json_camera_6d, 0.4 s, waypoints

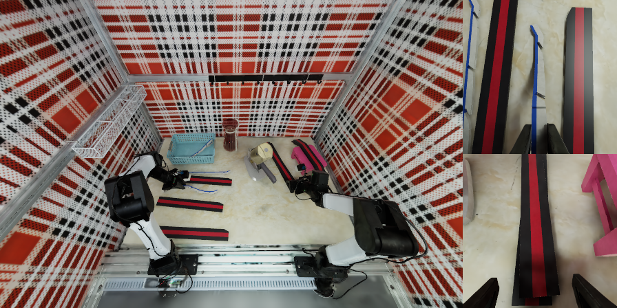R 353 151 850, -20 -14 97, 96 -21 17, 76. L -254 167 793, 56 53 64, -3 78 -62, 15. Camera 798, 0 -64 -77
{"right": {"position": [0.353, 0.151, 0.850], "rotation": [-0.178, -0.968, -0.177, 0.964, -0.207, 0.167], "gripper": 0.076}, "left": {"position": [-0.254, 0.167, 0.793], "rotation": [0.827, -0.330, -0.456, -0.032, 0.782, -0.623], "gripper": 0.015}}

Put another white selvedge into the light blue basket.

{"right": {"position": [0.353, 0.151, 0.850], "rotation": [-0.178, -0.968, -0.177, 0.964, -0.207, 0.165], "gripper": 0.076}, "left": {"position": [-0.249, 0.074, 0.686], "rotation": [0.804, -0.340, -0.489, 0.049, 0.856, -0.515], "gripper": 0.000}}
